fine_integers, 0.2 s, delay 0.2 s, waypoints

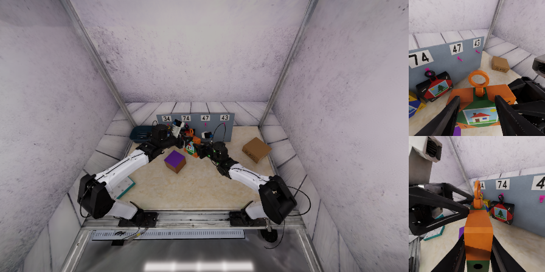R 342 -22 267, 67 73 -14, 66 -67 -32, 30. L 374 33 301, 61 -70 -37, -68 -70 20, 57. Camera -142 -67 893, 66 0 -75, 0 -100 0
34185,-2164,26678,-18929,-4753,-14105,2987,37381,3283,30079,20982,-6882,12938,5681

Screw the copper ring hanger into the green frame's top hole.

34761,-2839,23911,-20016,-4668,-13827,0,37200,3446,30817,20697,-6516,13100,5644
